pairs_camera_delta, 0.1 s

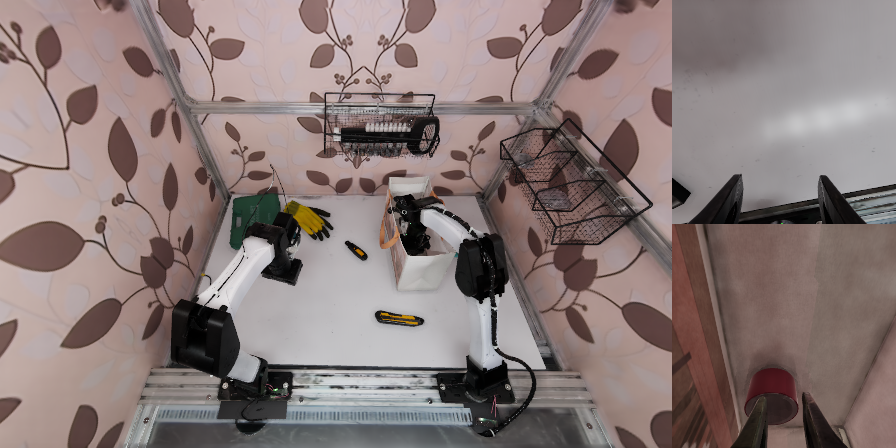R 256 113 981, 1 66 75, 99 -9 6, 23. L -150 164 832, 3 56 83, 96 21 -18, 53. Camera 891, -1 -62 -78

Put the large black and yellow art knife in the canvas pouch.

R: position x=+0 y=-8 z=-11 rotation rx=+1.1 ry=-0.1 rz=+0.0 grip=+1 | L: position x=+0 y=+0 z=+0 grip=+1
